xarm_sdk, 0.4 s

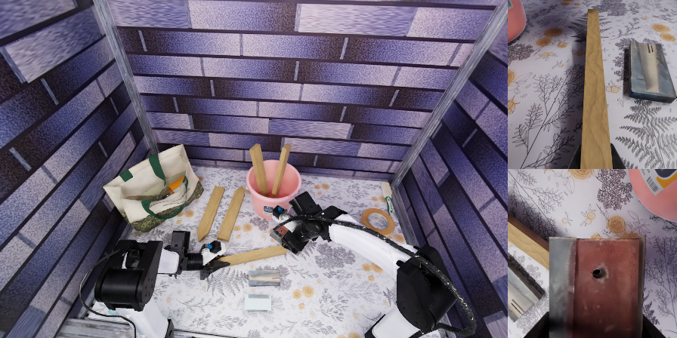R 306 -83 110, 27 29 -92, 76 -65 1, 62. L 261 145 28, 19 -88 -42, -98 -21 0, 18. Camera -115 51 885, 70 -1 -71, -1 -100 1
right.set_servo_cartesian([306.3, -83.2, 109.8, 179.3, -23.4, 49.4])
right.set_gripper_position(565)
left.set_servo_cartesian([261.1, 145.4, 28.1, -179.8, -64.9, -77.9])
left.set_gripper_position(162)

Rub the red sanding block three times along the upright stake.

right.set_servo_cartesian([298.9, -85.7, 110.5, 180.0, -23.4, 49.9])
right.set_gripper_position(390)
left.set_servo_cartesian([259.1, 146.4, 23.3, -181.3, -63.9, -76.4])
left.set_gripper_position(0)
